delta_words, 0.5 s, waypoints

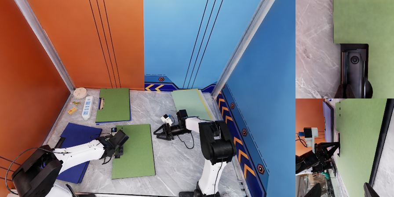R 64 758 370, -93 35 -8, 35 94 5, 55. L -181 817 307, -7 93 37, 100 4 9, 6. Camera 835, 1 76 65, 100 -1 0

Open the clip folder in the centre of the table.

R right 2 down 7 near 2 tipnear 1 open 1 L right 0 close 6
